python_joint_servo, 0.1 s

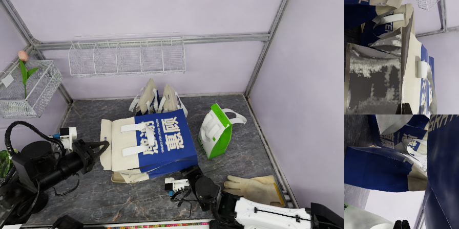R joints 62 49 10 29 41 -99, 228 -118 172, 93 34 -14, 3 30 95, 0. L joints -26 38 53 -33 14 -69, 215 148 323, 71 -63 -32, 5 -41 91, 1. Camera -88 -67 824, 64 -1 -77, -4 -100 -2
right.servo_j([1.084, 0.850, 0.172, 0.502, 0.714, -1.734])
right.gripper.move(0.000)
left.servo_j([-0.461, 0.667, 0.921, -0.575, 0.240, -1.212])
left.gripper.move(0.001)

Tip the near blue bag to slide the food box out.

right.servo_j([1.211, 1.089, 0.234, 0.752, 0.981, -1.691])
left.servo_j([-0.462, 0.735, 1.099, -0.693, 0.188, -1.225])
left.gripper.move(0.000)
